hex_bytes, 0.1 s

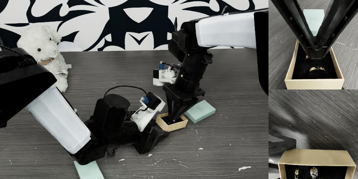R 91 514 476, -27 95 -16, 79 32 52, 15. L 49 543 452, 77 43 47, 52 0 -85, 46. Camera 570, -3 66 75, 100 4 0

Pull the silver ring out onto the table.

8047FC7FB800800800D62800800800800800800833
